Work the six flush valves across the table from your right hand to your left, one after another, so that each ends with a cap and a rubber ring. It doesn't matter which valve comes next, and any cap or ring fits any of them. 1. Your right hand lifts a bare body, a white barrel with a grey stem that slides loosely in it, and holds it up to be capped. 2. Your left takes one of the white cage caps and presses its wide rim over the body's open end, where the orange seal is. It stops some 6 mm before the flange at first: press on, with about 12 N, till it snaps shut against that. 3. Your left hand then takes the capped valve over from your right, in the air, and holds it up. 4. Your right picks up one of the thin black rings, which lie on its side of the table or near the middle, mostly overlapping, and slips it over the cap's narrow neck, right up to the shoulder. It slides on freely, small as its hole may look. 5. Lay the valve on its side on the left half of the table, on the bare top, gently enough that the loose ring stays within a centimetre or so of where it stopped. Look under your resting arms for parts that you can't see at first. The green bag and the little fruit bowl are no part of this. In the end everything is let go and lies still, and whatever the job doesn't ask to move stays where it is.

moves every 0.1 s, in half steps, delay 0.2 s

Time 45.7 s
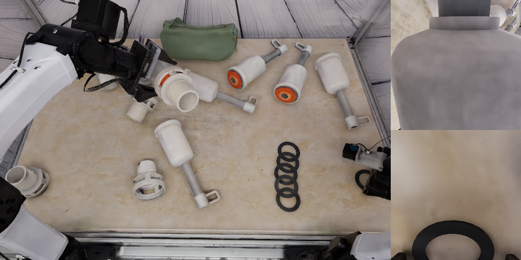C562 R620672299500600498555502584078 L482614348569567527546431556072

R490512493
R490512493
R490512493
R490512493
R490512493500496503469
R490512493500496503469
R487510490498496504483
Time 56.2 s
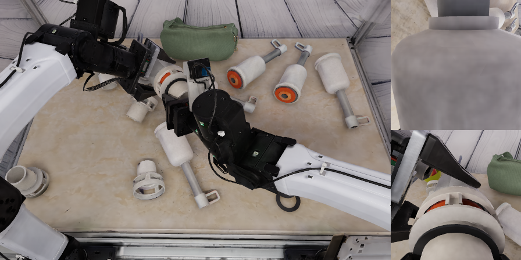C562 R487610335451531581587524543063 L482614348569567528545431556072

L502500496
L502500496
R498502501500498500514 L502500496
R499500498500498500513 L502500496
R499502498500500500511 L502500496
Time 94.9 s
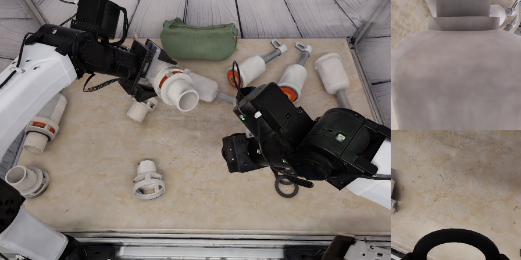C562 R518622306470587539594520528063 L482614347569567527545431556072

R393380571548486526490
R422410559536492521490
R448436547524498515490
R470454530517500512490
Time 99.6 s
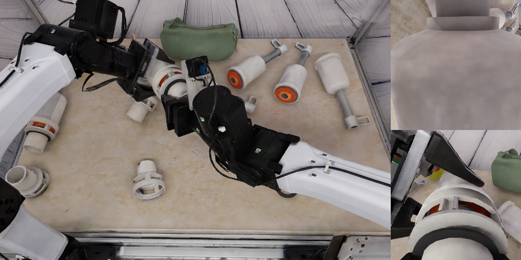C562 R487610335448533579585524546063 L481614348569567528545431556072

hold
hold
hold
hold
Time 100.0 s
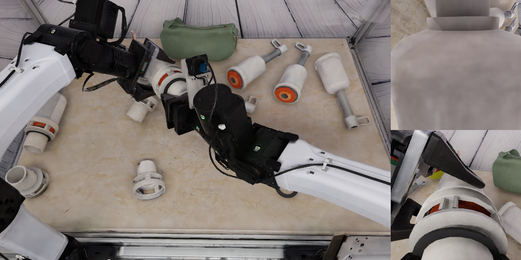C562 R487610335447533578585524547063 L481614348569567528546430555072

R500500497500500500514
R500500497500500500513
R500500497500500500511
R503502498
R503502498
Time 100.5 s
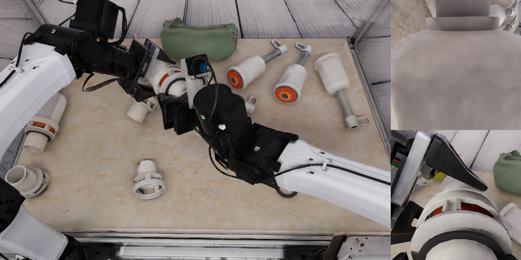C562 R486610335447532578585525547075 L482614348570567527545431556072

R503504498
R524490472499502498510
R542478446499504498510
R561474421498504497506
R567476409495504496500 L495502506
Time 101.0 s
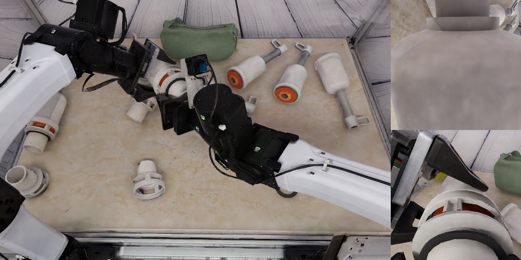C562 R487609335447532579585525547082 L482614347570566526545431557072

R558490418494504495500 L493502510504496505490
R551512431491504492500 L493502510504496505490
R533530457491504492500 L461524495501510517490
R516538478491502492500 L431544475495526529490
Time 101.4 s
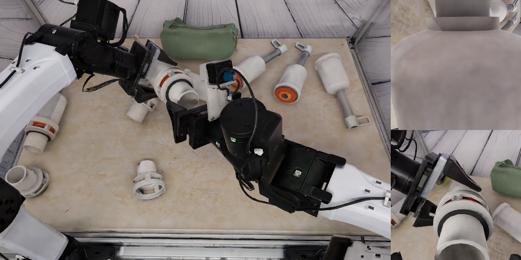C562 R494599323446528579584526548085 L483614347571566525545431557072

R509566508488486474500 L392562461492542542490
R506592528482470456500 L363576459488550550490
R515630559473454432500 L350582461491552554490
R519644574471444419500 L348580460492554556490
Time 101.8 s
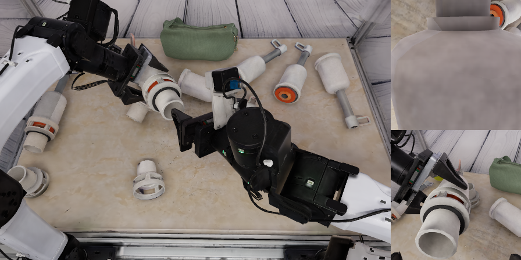C562 R497601321446532578584523549085 L473617345565574517559437550072

R521638577470438417500 L352572464498554557490
R526634573468436419500 L353566472501552557490
R532630569465436418500 L349566477504548558490
R538628567464438419500 L347568481505546556490
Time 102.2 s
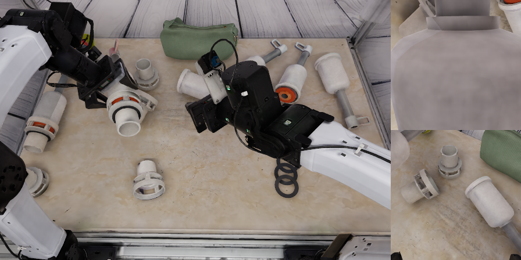C562 R503621339452560564580499560085 L451627343547588506582454534072

R545626559461440419500 L344572480505544559490
R551628554458442419500 L343574482506542561490
R546604543464450429500 L352568487511538557490
R542582536470460440500 L360560494516536553490
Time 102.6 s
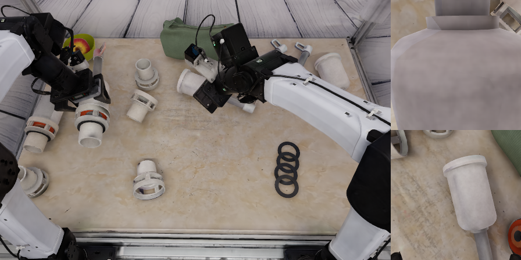C562 R508638359467583546559481578085 L430636342524597504596476514072

R525528513485478467500 L398564498516524538490
R505482504497492490500 L432570504514512525490
R503478485 L467574503508504514490
R502484483 L483572498502498506490
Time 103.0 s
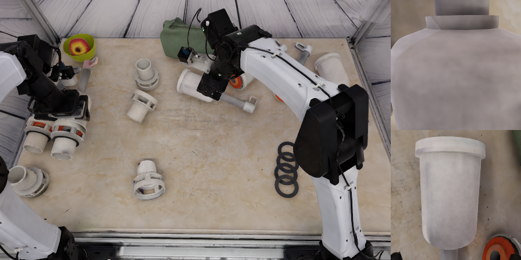C562 R511648371481591536541474587085 L412648340505600506600495499072

R504490482 L487556493498496504490
R505490481 L489548486492496503490
R505490481 L490538480490496503490
R505490484 L491530474487496503490
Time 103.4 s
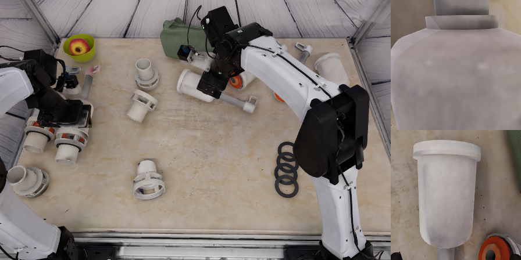C562 R511646371481591537541473587085 L411656340503600509600497497072

R505490486 L491524474487496503490
R501488492 L491522474487496503490
R500486497 L491522474487496503490
R499490498 L491522474487496503490
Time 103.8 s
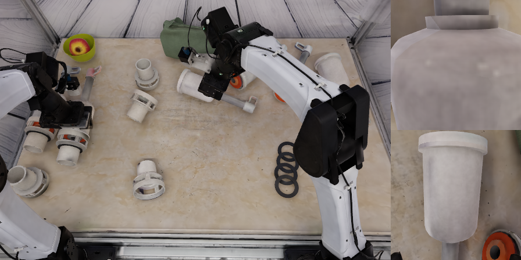C562 R512647369482592534540475588085 L411658340503600509600497497072

L491522474487496503514
L491522474487496503514
L490520477490496503512
L493518478490498503500
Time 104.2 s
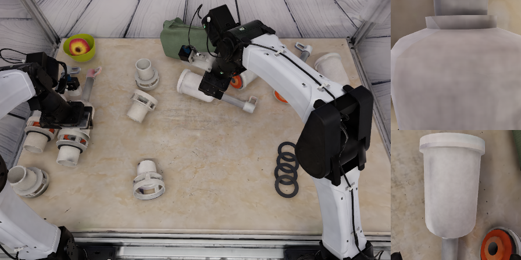C562 R512645369482592535540475588085 L411658340503600509600497497079

L497514482491498502500
L498506491
L499502496
hold
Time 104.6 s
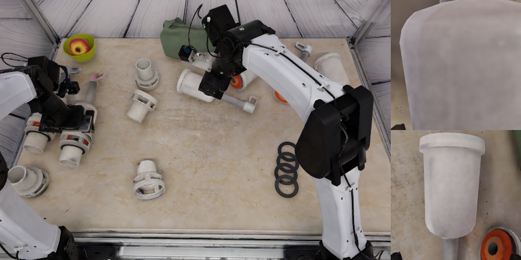C562 R512645369482592535540475588085 L410660337502600505600498498085

hold
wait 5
L501478492497500500500
L502458483494500499500
L503428480493500498500
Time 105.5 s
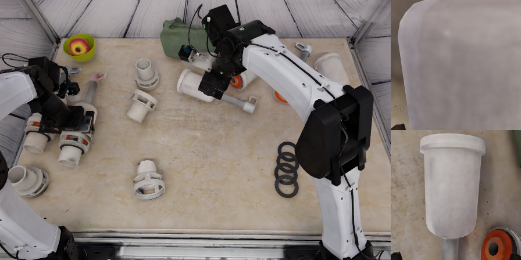C562 R512645369481592535541475588085 L410661337502600504600498498085

L503400485496500498500
L510386487500498500500
L521384484
L559410465498486501489
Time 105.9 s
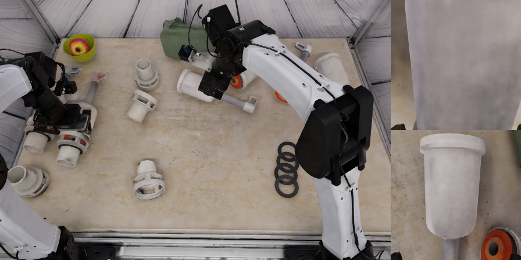C562 R512645369481592535541475588085 L410654334503600498600497499085

L595438450493478500489
L633464431486472498493
L647480418482468496500
L649490409476466495500
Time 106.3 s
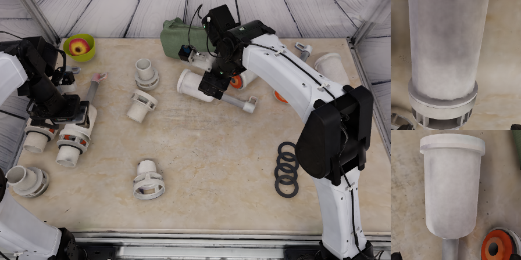C562 R512645369481592535541475588085 L418642331501600496600499504074

L649490409476464495500
L651490408478464494500
L651492405475462494500
L628492420480474493500
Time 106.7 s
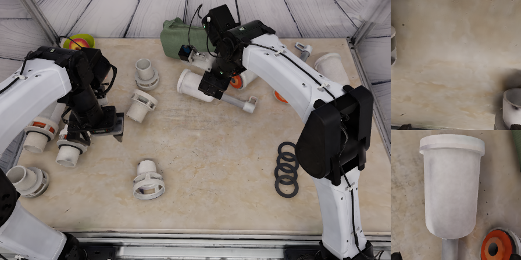C562 R512645369481592535541475588085 L442642319502599484599500514074

L606492437485484494500
L562494463491490494500
L531494481495492496500
L515492493498494497500
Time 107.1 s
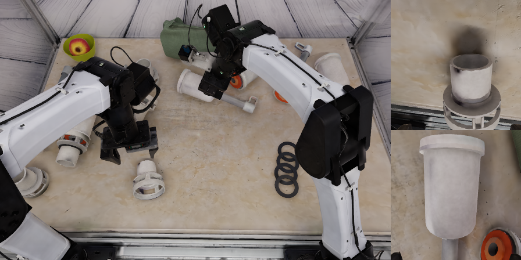C562 R512645369481592535541475588085 L462642307505597476598500521074

L509492496
L509492496
L509492496
L508492497
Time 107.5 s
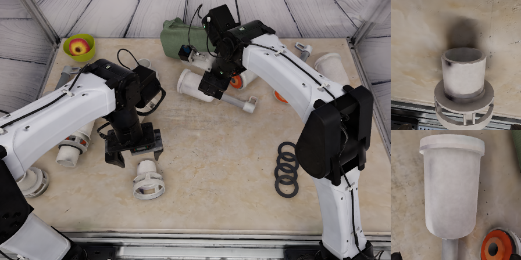C562 R512645369481592535541475588085 L464643306506597475597500524074

L506492498
L504494499
hold
hold
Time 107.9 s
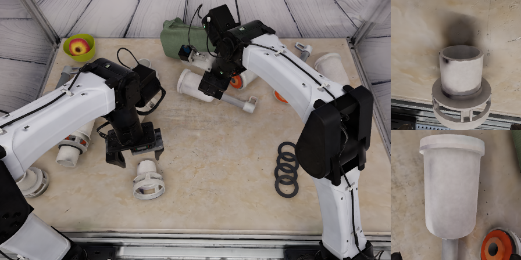C562 R512645369481592535541475588085 L465642306507597475597499525074

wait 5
R496520511504502505500 L499514518
R490540523508506507500 L497528535504500499500
R487572525505506506500 L501546537506500498500
R483590528502504503500 L503560533508498497500
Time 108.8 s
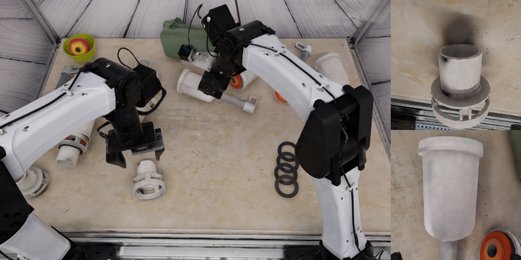C562 R511646370481591536541474587085 L465642306507597475597499524074

R485598529500502500500 L502568519506498498500
R487612525495502496500 L500572507
R494606512491500494500 L501574502
R498584507491500494500 L503574498
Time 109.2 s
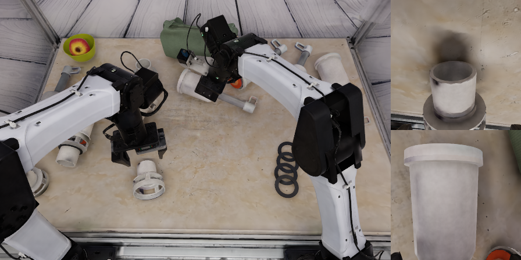C562 R509654374479589539543472586085 L466648308508597477597498524074

R501550504495500496500 L502566496
R501530502 L501558494500500500500
R500524500 L502548496
R500524500 L501542494
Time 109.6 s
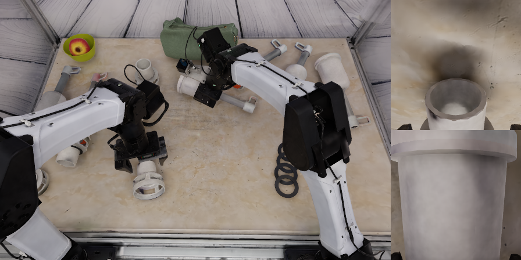C562 R509663375480591537543474587085 L465657307508597477597498525074

R502526499 L498532491497500502500
R502526499 L494524489
R502526499 L494520492
R500526497 L494518492
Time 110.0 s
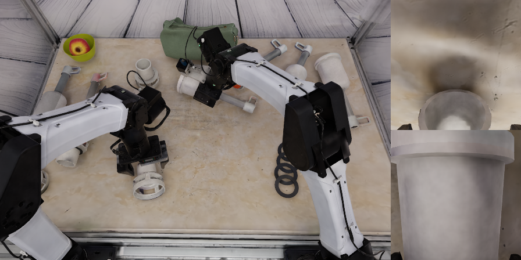C562 R508663375480591537543474587085 L466660306508597477597498525074

R500522497 L495516494
R502514499 L495516494
R502504499499500498469 L495516494497498502460
R501498502500500500469 L495516494497498502460
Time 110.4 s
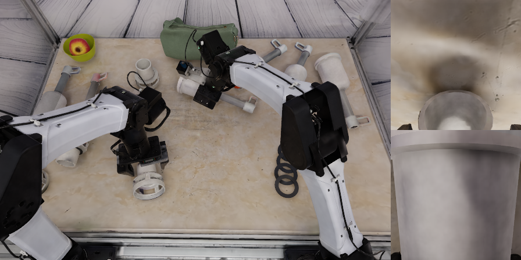C562 R509666375481591536543475587085 L465661306508597477597498525074

R500496500500500500482 L496514495497500502478
R500496500500500500484 L496514495497500502484
R500496500500500500484 L498514497497500502484
R500496500500500500484 L496512495497500502484
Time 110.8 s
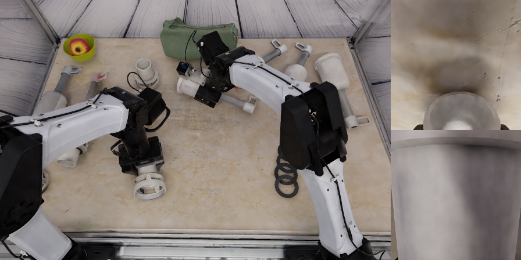C562 R509666375481592536543475587071 L465661306508597477597498525051

L496512495
L496512495
L496512495
L496512495
L496512495
L496512495
L496512495
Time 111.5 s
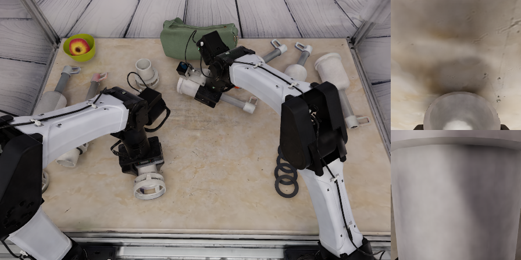C562 R509666374481592535542475587071 L465661306508597477597498525051

L496512495
L496512495
L496512495
L496512495
L496512495
L496512495
R504476492497500500490 L496492491494488502490
R509452483495500496490 L494474489492476503490
R514422472492500496490 L504470502495450504490
R519398465492500496490 L514468515500428500490
R517390469 L519468528504414499490
R513384475500500500490 L522470539509406496490
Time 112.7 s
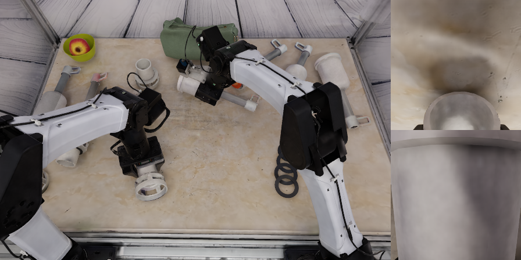C562 R510662373483593533542477588071 L466661305508597475593501537051

R506402488506500505490 L523470540511406494490
R502424499510500507490 L522470536511408494490
R502446499509500506490 L517476529509430496490
R499456498508500504490 L513482523509448496490
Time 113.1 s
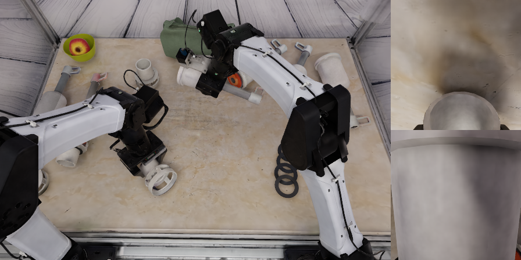C562 R510651372483593532542478588071 L468661308516597481570503572051

R499456498508500504490 L508490517509474496490
R500456500508500504490 L504494512509490496490
R503458500508500504490 L504500512509498496490
R500456500508500504490 L505506514509500496490
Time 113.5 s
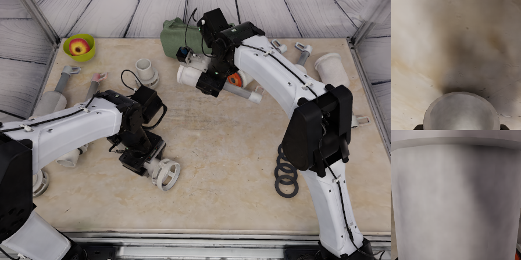C562 R510651372483593532542477588071 L469661309519597486551503586051

R500458500508500504490 L503510513508500497490
R500466500505500504490 L504512512506500498490
R502484499 L503510510506500498490
L503510510
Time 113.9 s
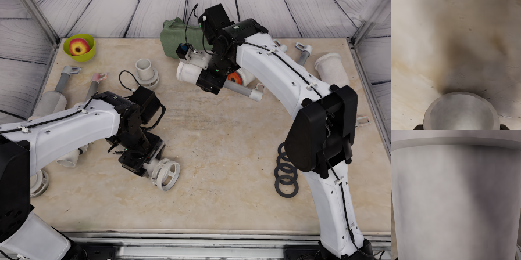C562 R510646372481592535543476587071 L469661309520597486550502586051

R500512497 L503510510
R502512499 L503510510
R502512499 L503510510504500499522
R499510498 L503510510504500499522
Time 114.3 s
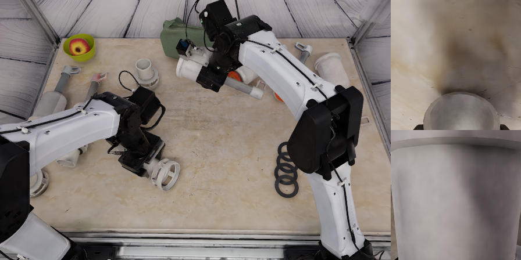C562 R510644373480591536543475587071 L469661309520597486550502586051

R499510498 L503508510504500499517
R499510498 L503494510
R500510500 L502490509
R498508501 L501490504
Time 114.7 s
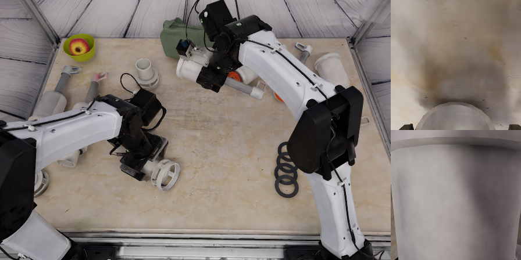C562 R510644372481591536543475587071 L470664309520597487550501586072

R498510501 L501490504
R498508501 L500490503
R498508501 L500490503
R498508501 L500490503
R498508501 L500492503
R498508501 L500492503
R500506500 L500496503
hold
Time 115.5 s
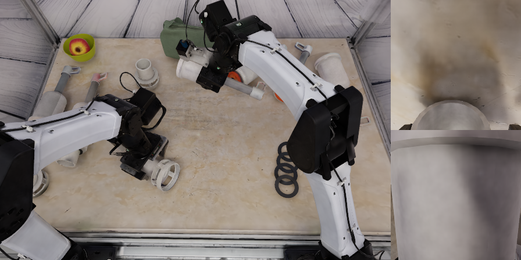C562 R510644372481591535543475587071 L470663310521597489550499586072

hold
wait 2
L495488496498500501500
L490474493496500501500
L487456493496502501500
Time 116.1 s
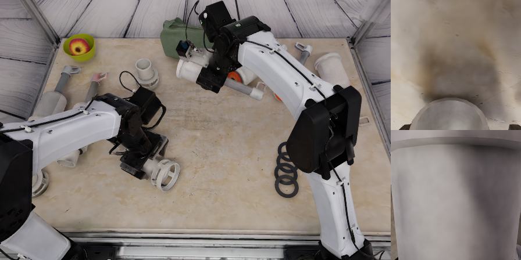C562 R510645372481592535543476587071 L470663310521597489550499586072

L482446493494502502500
L481444495496510501500
L481446495496518498500
L484454492501550492507
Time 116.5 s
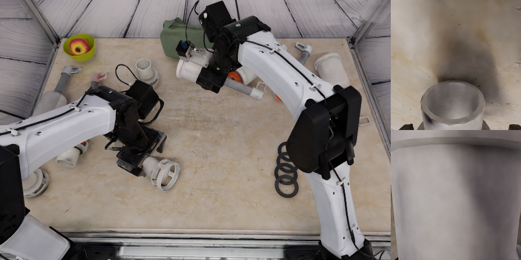C562 R510645372481592535543476587071 L469656310521597488551499586072

L490460493508578484507
L492466493511600479500
L495470496513610475500
L498472497515612471500
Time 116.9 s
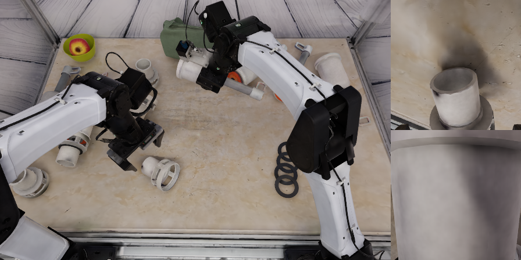C562 R510645372481592535543476587071 L467648311521597487569495573078

L498476497517612469500
L499482496517612469500
L500484497519610468500
L503486500520610467500
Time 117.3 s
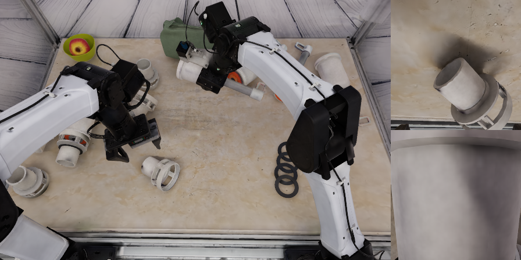C562 R510645372481592535543476587071 L465644312524596483594481528078

L501492502522608466500
L501496502523608465500
L504500502522608463500
L505502504524608462500
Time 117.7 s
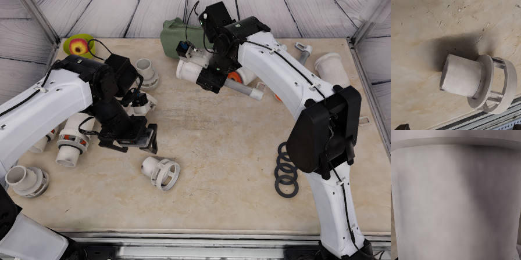C562 R510645372481592535543476587071 L463641313528594480592468476078

L508504507525608461500
L506508505527606459500
L506512505528606458500
L508514504531604459500
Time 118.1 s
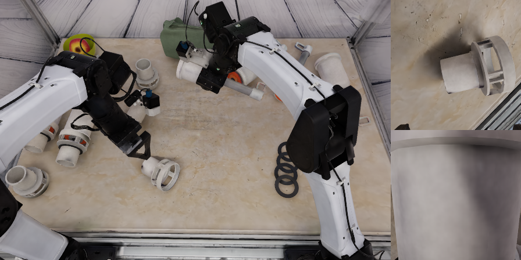C562 R510645372481592535543476587071 L461640314530593477563463432078

L509516506533604457500
L509520506533602457500
L509526506533602455500
L509532506536602455500
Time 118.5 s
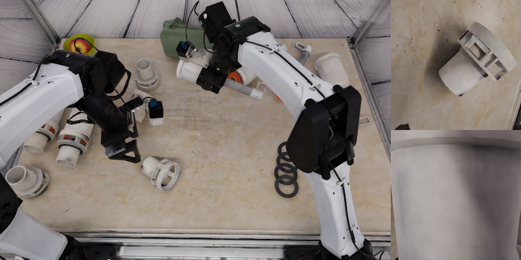C562 R510645372481592535543476587071 L461640316533591476516470406078

L508536504538602454500
L507536500527578462500
L506534498517556469500
L510526497506534478500
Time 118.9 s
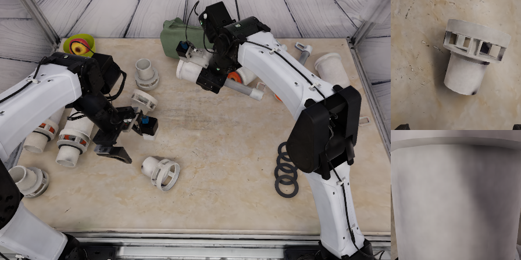C562 R510645372481592535543476587071 L460643317537590476467488406078

L512522496499518483500
L512518496496510485500
L512516496494504489500
L511516494493502490500
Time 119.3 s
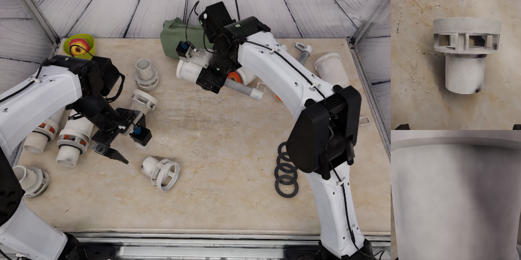C562 R510645372481592535543476587071 L460644318538589475449497414078

L512516496493500490500
L509514496494500492500
L506508498495498494500
hold
